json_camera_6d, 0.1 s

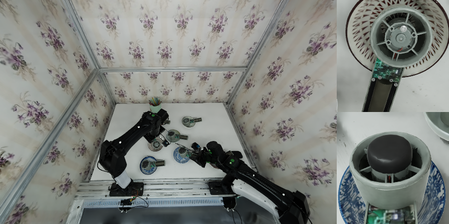R 153 276 771, -67 14 73, 50 -64 58, 36. L -93 160 805, -10 50 86, -69 58 -42, 77. Camera 896, 1 -65 -76
{"right": {"position": [0.153, 0.276, 0.771], "rotation": [-0.552, -0.752, -0.360, 0.502, -0.644, 0.577], "gripper": 0.036}, "left": {"position": [-0.093, 0.160, 0.805], "rotation": [0.713, 0.641, -0.283, -0.693, 0.585, -0.421], "gripper": 0.077}}

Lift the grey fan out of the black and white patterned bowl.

{"right": {"position": [0.153, 0.276, 0.771], "rotation": [-0.552, -0.752, -0.360, 0.501, -0.645, 0.577], "gripper": 0.000}, "left": {"position": [-0.095, 0.158, 0.800], "rotation": [0.705, 0.658, -0.266, -0.696, 0.568, -0.438], "gripper": 0.078}}
